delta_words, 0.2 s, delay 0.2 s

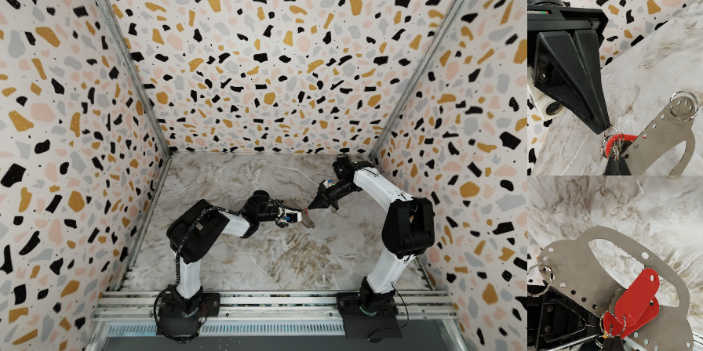R 202 719 452, -70 70 -13, 68 61 -40, 1. L 157 731 438, 97 17 19, 4 64 -77, 2. Camera 874, 2 76 64, 100 -3 0

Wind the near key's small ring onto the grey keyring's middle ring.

R near 6 tipnear 5 ccw 5 tipleft 4 close 1 L right 2 up 3 near 5 cw 2 close 2
